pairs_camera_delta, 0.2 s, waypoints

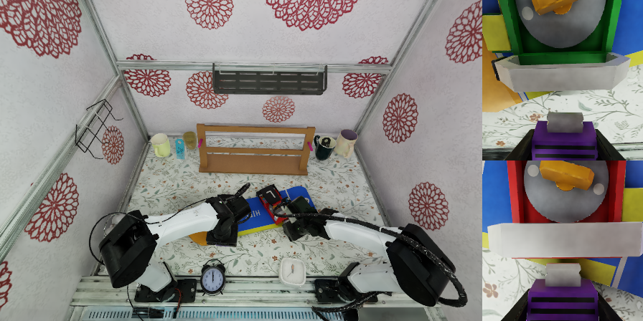R 202 271 879, -17 35 92, 89 -35 30, 54. L -63 299 807, 0 63 77, 100 6 -4, 54. Camera 876, 1 -64 -77

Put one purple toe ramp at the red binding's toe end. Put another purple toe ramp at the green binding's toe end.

R: position x=+2 y=+4 z=-1 rotation rx=-1.0 ry=+0.4 rz=+0.0 grip=-25 | L: position x=+0 y=+3 z=+13 rotation rx=+2.3 ry=-1.0 rz=-0.6 grip=-24
